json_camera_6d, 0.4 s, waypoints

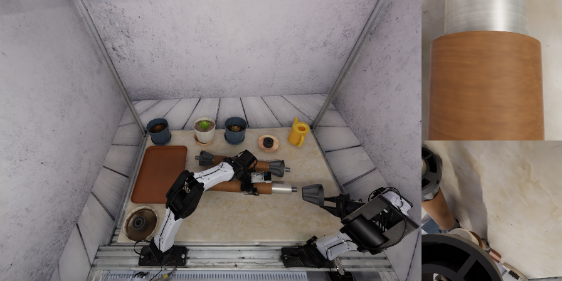R 487 270 788, -61 6 79, -2 100 -9, 25. L 226 231 897, 65 57 51, -15 75 -64, 60. Camera 924, -5 -65 -76
{"right": {"position": [0.487, 0.270, 0.788], "rotation": [0.795, 0.070, 0.602, -0.018, 0.996, -0.091], "gripper": 0.025}, "left": {"position": [0.226, 0.231, 0.897], "rotation": [0.746, -0.340, -0.573, -0.151, 0.752, -0.642], "gripper": 0.060}}

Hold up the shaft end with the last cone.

{"right": {"position": [0.496, 0.266, 0.825], "rotation": [0.727, 0.061, 0.684, -0.017, 0.997, -0.070], "gripper": 0.000}, "left": {"position": [0.225, 0.233, 0.898], "rotation": [0.749, -0.341, -0.568, -0.149, 0.749, -0.646], "gripper": 0.019}}
